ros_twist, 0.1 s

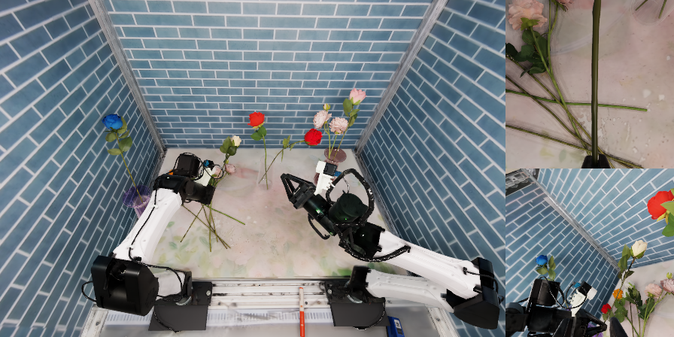R 229 -40 397, 77 62 11, 51 -51 -69, 28. L 298 225 206, 44 -26 -86, -38 -92 9, 4. Camera -145 73 876, 65 -2 -76, -1 -100 1

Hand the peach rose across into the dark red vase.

right_twist: {linear: {x: 0.000, y: -0.004, z: 0.000}, angular: {x: 0.00, y: 0.00, z: 0.00}}
right_gripper: {position: 0.028}
left_twist: {linear: {x: -0.030, y: -0.105, z: 0.096}, angular: {x: -0.14, y: -0.18, z: -0.31}}
left_gripper: {position: 0.000}
